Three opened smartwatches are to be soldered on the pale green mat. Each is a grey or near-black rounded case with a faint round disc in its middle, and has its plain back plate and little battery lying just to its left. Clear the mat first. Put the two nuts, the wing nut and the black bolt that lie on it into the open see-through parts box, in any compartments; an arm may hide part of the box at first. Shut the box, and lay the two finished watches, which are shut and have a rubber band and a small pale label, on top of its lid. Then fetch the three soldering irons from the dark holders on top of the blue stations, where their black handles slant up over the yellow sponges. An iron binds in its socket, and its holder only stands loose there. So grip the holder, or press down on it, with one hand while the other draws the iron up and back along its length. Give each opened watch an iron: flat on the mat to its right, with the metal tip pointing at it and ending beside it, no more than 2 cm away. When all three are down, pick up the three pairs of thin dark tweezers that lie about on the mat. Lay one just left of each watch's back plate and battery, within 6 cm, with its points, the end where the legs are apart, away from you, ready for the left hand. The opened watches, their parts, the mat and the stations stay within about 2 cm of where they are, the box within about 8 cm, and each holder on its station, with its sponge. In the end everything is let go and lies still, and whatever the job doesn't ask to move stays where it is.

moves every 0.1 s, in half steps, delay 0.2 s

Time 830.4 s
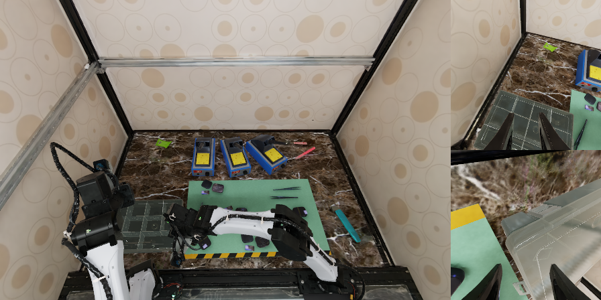C551 R455713317453588511414452517054 L415654335472561574594499535027

R509510493498498495500
R509508493498498495500
R509508493498498495500
R509508493498498495500
R509508493498498495500
R508508495
R508508495
R508508495
R508508495
R508508495
R508508495
R523490496
R536476494
R560464494480510497527
R570454500466524500527
R564454511442544506515
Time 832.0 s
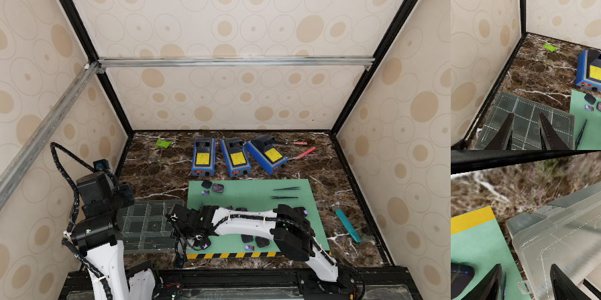C551 R459713315456589508412455517060 L415654335472561574594499535027

R550452521427560513500
R539456534422572516500
R510438542424576525500
R492422546439570533500
R483418551451564535500
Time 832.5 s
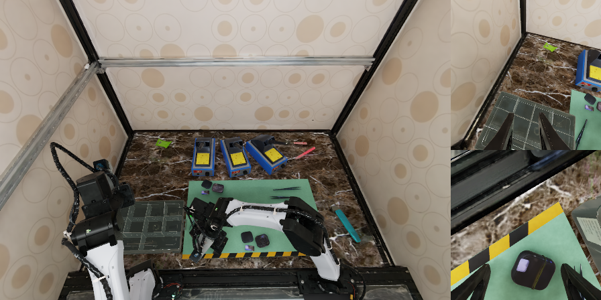C551 R482719310471593477417487555081 L415654335472561574594499535027

R474424554470548534500
R461428558487536536500
R447430557503524537500
R441432555511516538500
R435430559518512539500
